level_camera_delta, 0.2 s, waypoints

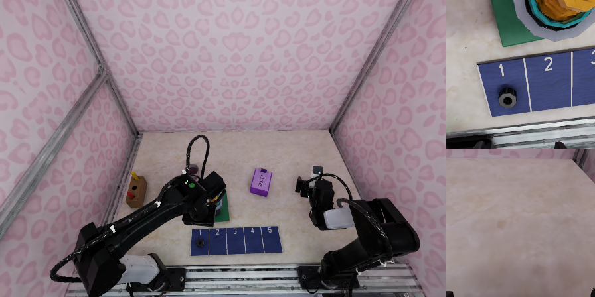R 384 804 486, 19 38 91, 98 -10 -16, 92. L -79 729 271, 4 100 4, 99 -4 -11, 49. Camera 884, -1 77 64, 100 1 0

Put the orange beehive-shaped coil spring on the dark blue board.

R500500500 L504484522496520505501
